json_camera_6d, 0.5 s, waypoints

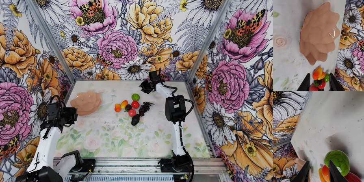R 39 -26 1040, -57 11 82, 51 82 25, 35. L -404 140 815, 3 -10 99, 5 -99 -10, 35. Camera 893, 2 -64 -77
{"right": {"position": [0.039, -0.026, 1.040], "rotation": [0.643, -0.561, 0.521, 0.513, 0.821, 0.251], "gripper": 0.035}, "left": {"position": [-0.404, 0.140, 0.815], "rotation": [-0.998, -0.049, 0.027, 0.046, -0.994, -0.099], "gripper": 0.035}}

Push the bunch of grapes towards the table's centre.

{"right": {"position": [0.026, 0.023, 1.087], "rotation": [0.560, -0.671, 0.485, 0.609, 0.731, 0.307], "gripper": 0.035}, "left": {"position": [-0.404, 0.140, 0.815], "rotation": [-0.998, -0.049, 0.027, 0.046, -0.994, -0.098], "gripper": 0.036}}
